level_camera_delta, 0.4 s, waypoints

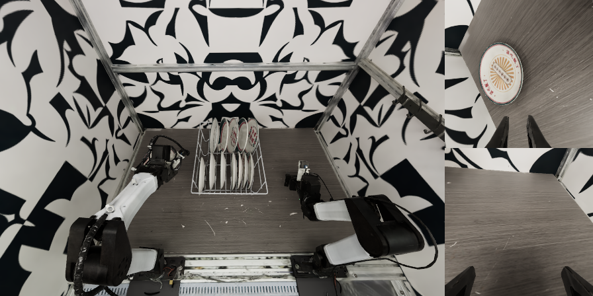R 380 737 426, 20 44 88, 98 -14 -15, 90. L -251 672 425, -19 77 60, 66 56 -51, 18. Camera 803, 1 78 63, 100 -1 0

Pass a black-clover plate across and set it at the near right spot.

L570431448477471445499
